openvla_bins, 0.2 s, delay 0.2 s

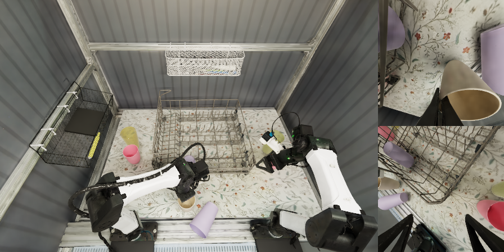R 333 154 753, -47 33 82, 77 -30 56, 93. L -29 301 767, -5 60 80, 50 70 -50, 5. Camera 884, 0 -63 -77

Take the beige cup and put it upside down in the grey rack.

101 131 104 127 91 163 255 135 103 105 126 170 99 0
